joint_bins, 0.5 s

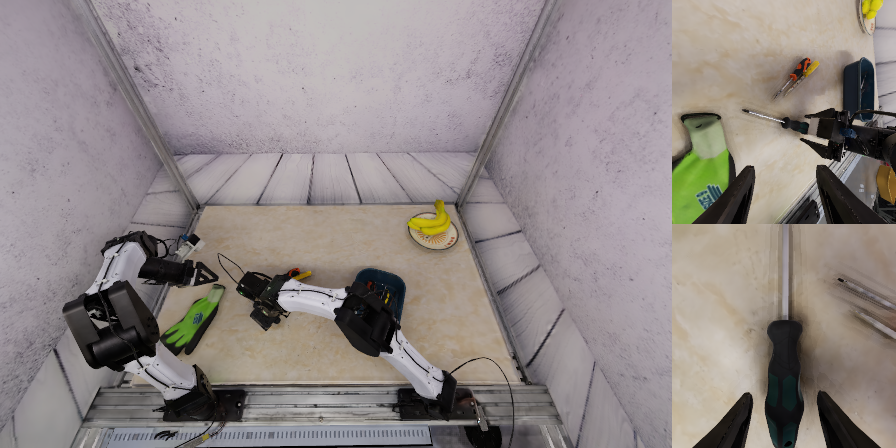R joints 64 135 110 -46 3 10, 248 170 27, 21 27 -94, 80 -60 1, 54. L joints 27 98 77 -77 42 40, 299 334 158, 22 -64 -74, -25 -77 59, 51. Camera -131 -44 889, 66 0 -75, 0 -100 -1

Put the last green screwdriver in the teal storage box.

128 136 131 134 128 128 161 128 128 128 128 128 128 149
